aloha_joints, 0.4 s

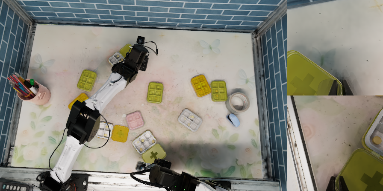R joints 72 66 20 -11 0 -1, 77 -59 19, 15 52 -84, 96 -28 0, 6. L joints -29 152 127 -23 -11 -12, 589 11 16, 66 -15 -73, -23 -97 -1, 8. Camera 174 -27 948, 23 1 -97, 5 -100 0
[-0.500, 2.648, 2.212, -0.405, -0.189, -0.209, 0.08, 1.263, 1.149, 0.345, -0.193, -0.006, -0.020, 0.06]

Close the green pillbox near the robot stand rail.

[-0.495, 2.636, 2.191, -0.409, -0.175, -0.208, 0.00, 1.261, 1.137, 0.346, -0.203, -0.015, -0.028, 0.01]
